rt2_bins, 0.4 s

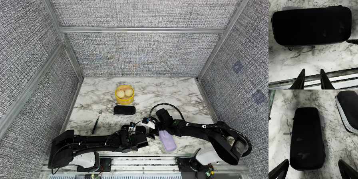R 206 -13 60, 12 74 -66, 99 -16 1, 91. L 112 82 74, 35 -8 -93, -17 -99 3, 28. Camera -121 68 877, 64 -1 -77, 0 -100 0

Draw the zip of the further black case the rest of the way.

0 128 128 128 128 129 128 0 130 120 125 135 133 149 179
